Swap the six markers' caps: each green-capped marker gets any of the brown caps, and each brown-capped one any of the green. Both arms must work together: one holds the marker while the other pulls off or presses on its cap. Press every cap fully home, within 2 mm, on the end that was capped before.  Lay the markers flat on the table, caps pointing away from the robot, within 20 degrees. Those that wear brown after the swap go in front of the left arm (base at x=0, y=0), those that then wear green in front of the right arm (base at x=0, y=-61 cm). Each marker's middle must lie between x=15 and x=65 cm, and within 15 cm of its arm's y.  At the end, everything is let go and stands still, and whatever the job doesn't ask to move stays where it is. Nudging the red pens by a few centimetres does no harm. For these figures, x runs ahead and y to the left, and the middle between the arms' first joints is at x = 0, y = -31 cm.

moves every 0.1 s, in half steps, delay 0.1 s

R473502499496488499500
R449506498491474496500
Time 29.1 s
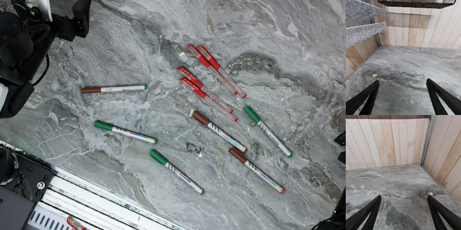C582 R600658269554517583584502445093 L450663339531524592595497469093

R420508497486462492491
R404508500482452491491
R425510502484462493495
R425516500482460493495
R416528498478458494495
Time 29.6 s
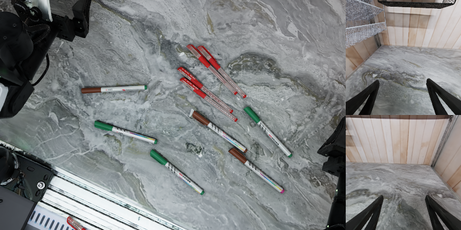C582 R589657269537520591593497463083 L450663339531524592595497469093

R397528495476450492492
R391526494476446490494
R393530492474446491492
R392536490470446492495
R423532492477460494500
